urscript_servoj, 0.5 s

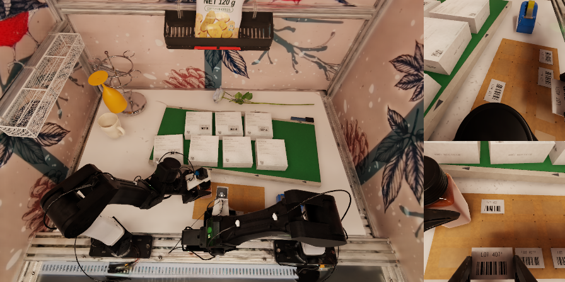R joints 91 104 58 -49 47 95, 120 -23 69, 72 -6 -69, -6 -100 2, 44. L joints -39 87 18 33 32 21, 201 31 65, 21 -83 -51, -97 -24 -1, 42. Camera -128 10 886, 54 1 -84, 3 -100 1
servoj([1.5807, 1.8163, 1.0113, -0.8506, 0.8148, 1.6656]) # right
rq_move(135) # right
servoj([-0.6735, 1.5143, 0.3168, 0.5730, 0.5515, 0.3740]) # left
rq_move(140) # left

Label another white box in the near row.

servoj([1.5629, 1.6984, 1.0819, -1.0184, 0.8416, 1.6441]) # right
rq_move(163) # right
servoj([-0.6659, 1.4726, 0.3662, 0.5517, 0.5604, 0.3784]) # left
rq_move(254) # left
